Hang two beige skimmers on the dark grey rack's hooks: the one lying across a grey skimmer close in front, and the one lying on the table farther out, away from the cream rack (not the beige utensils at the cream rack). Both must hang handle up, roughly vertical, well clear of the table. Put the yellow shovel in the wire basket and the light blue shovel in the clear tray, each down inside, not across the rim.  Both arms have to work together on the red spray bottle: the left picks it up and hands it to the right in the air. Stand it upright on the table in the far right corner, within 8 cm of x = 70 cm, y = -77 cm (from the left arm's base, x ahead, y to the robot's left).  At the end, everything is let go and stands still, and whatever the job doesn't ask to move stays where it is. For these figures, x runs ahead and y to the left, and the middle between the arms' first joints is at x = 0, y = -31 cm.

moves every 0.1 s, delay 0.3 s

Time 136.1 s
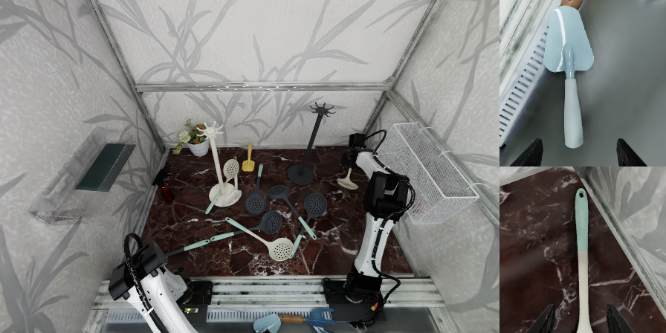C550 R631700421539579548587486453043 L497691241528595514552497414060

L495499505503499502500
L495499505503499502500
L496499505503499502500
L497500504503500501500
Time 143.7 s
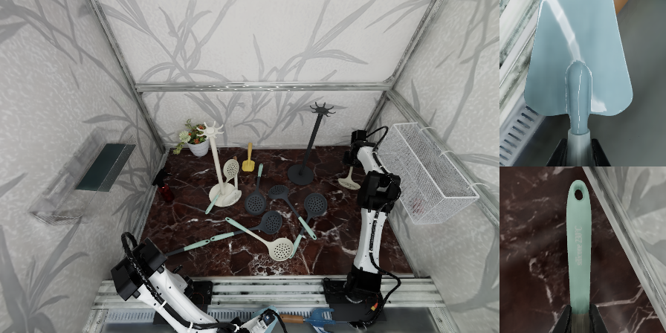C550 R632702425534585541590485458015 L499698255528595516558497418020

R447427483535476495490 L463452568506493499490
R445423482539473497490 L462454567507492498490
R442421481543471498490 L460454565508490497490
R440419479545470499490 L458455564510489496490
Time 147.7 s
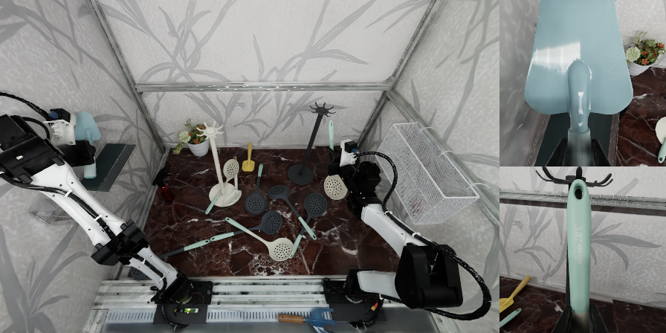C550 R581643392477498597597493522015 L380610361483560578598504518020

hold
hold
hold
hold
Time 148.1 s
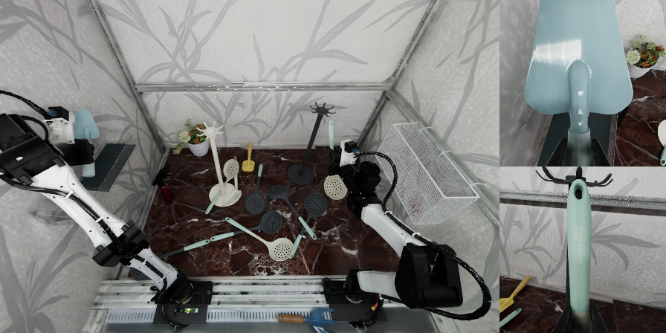C550 R581643392477498597597493522015 L380608360482558579598505518020

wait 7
R501492502 L498509498497501500490
R502485504500499500490 L497516497493502501490
R501479507 L497527496489504502490
R499471509503498501490 L496535494485505504490
R497476510503498501490 L495542493482506504490
R497487511 L495541491482506506490
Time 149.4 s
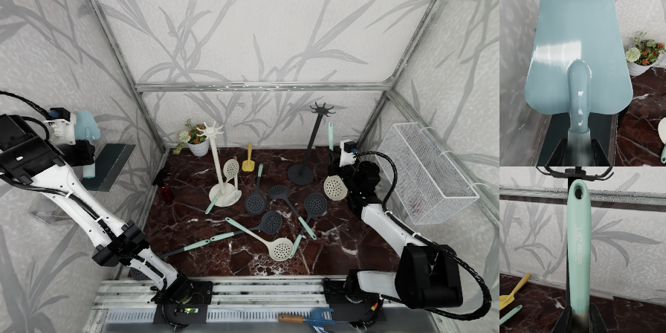C550 R581643393477501597597493523015 L380610360483560578598507516020

R496498513 L496536491483506506490
R496503514 L497534492484505506490
R495502513501499501490 L499526494486504505490
R495501513 L499523494488502503490
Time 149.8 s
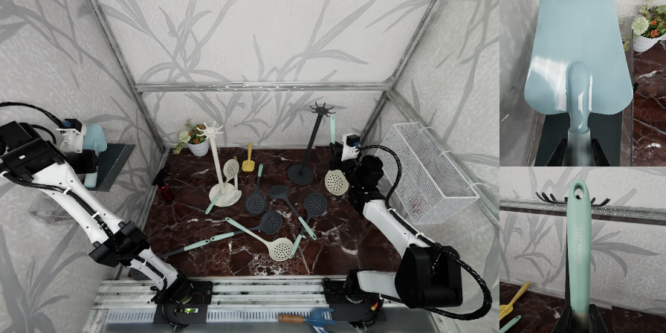C550 R581638395477498597597493522015 L378623358485573567599511510020

R494504516505499502490 L500515495491501503490
R494504518509499504490 L499516495491500501490
R494503520513500505490 L499515496493500500490
R494501518517500507490 L499514496494499499490
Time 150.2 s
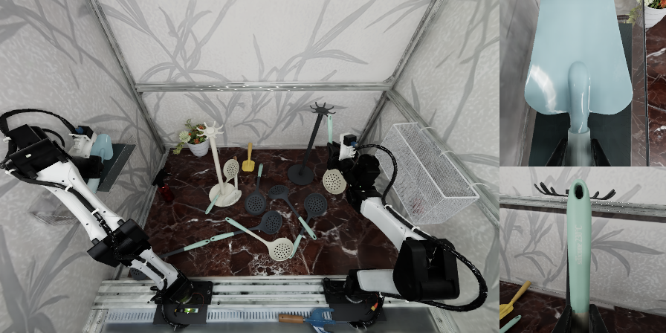C550 R579640397476497597597493524015 L378628357484578561599516505020

R495499518519500508490 L499513496494499498490
R495499517521500508490 L499513496494499498490
R495499517521500508490 L499513496494499498490
R495498515521500509490 L499513496495499497490
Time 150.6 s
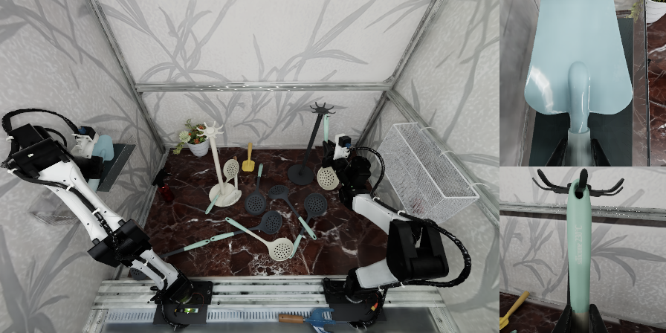C550 R577643403476485596597494523015 L378628357483578560598518504020

R496497513518500508490 L499513496495499497490
R497496511515500507490 L500512497495500497490
R499495507510500504490 L501512497496500497490
R500495504506500503490 L501512497496500497490
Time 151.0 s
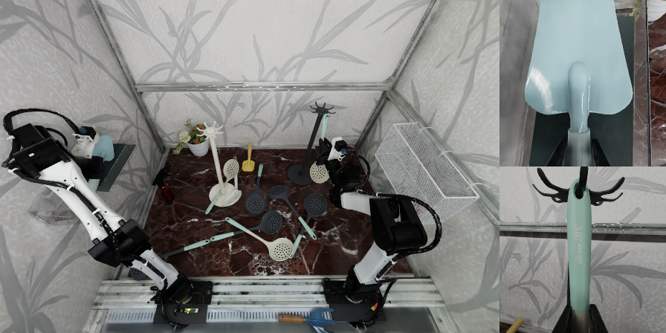C550 R575644408478465591597496522015 L378629357482579559598519504020

R501495503504500502490 L501511497496500497490
R501496503503500502490 L501510498496499496490
R501498504 L501510498497499496490
R500499505 L500509498497499496490
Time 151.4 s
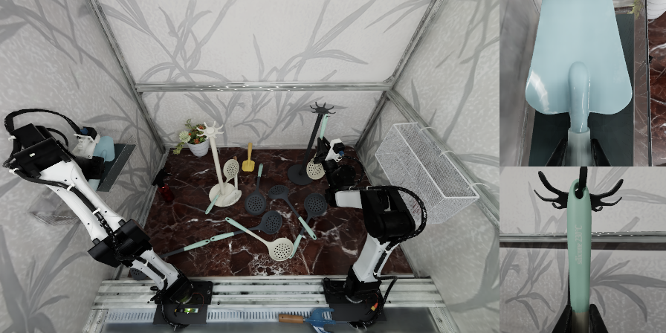C550 R575644409479459589598497522015 L378629357482579558598520504020

R500500505 L500509499497499497490
R500500503 L500508499498499497490
L500508499498499497490
L500508499498500497490
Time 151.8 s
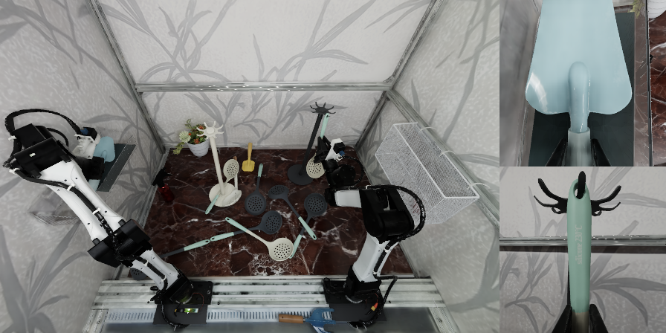C550 R575643410479457588598498522015 L378629357482579558598520504020

L500507499498500497490
L500506499498499497490
L500506499498499497490
L500506499498499497490
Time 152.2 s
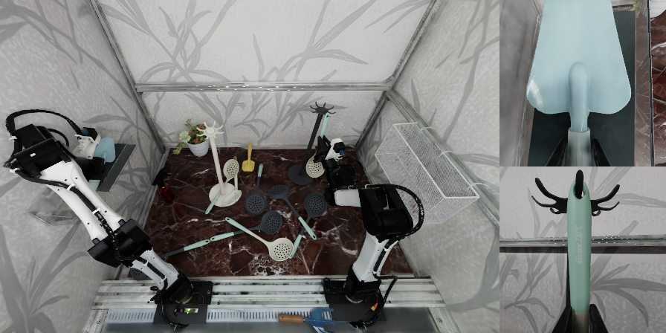C550 R575643410480456588598499522015 L378630357482580558598520503020

R500501500500500500519 L500506499498499497520
R500501500499500500519 L500506499498499497520
R500501500500500500517 L500505499499500498518
R500503501 L500497502
R500503501 L503493501
R500503501 L504492501503501501500
R501504499 L504489500504501501500
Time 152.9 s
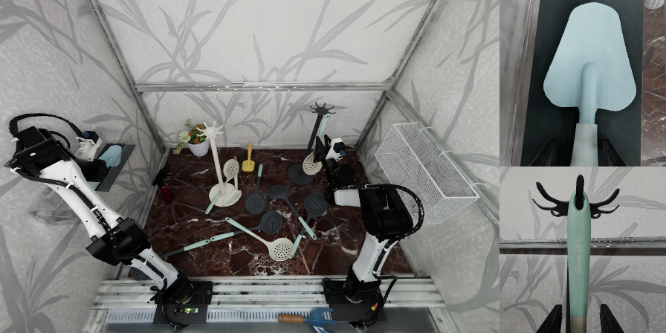C550 R575642410480455587598498522033 L377633356484583554599516504038

R503504496498500499500 L504487499505501501500
R505505487497500499500 L505479498508501501500
R508506478496500499500 L507470496511502501500
R507507463493499498500 L513457493516503502500
